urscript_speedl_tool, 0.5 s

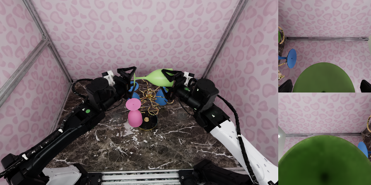R 108 424 429, -65 1 76, -1 100 -2, 79. L -21 419 432, 61 1 79, 1 -100 1, 93. Camera 858, 0 77 64, 100 0 0

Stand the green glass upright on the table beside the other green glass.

speedl(in_tool([0.071, -0.005, -0.044, -0.06, -0.04, -0.08]), a=5) # right
rq_move(78) # right
speedl(in_tool([0.011, -0.002, -0.073, 0.01, 0.00, 0.00]), a=5) # left
rq_move(0) # left
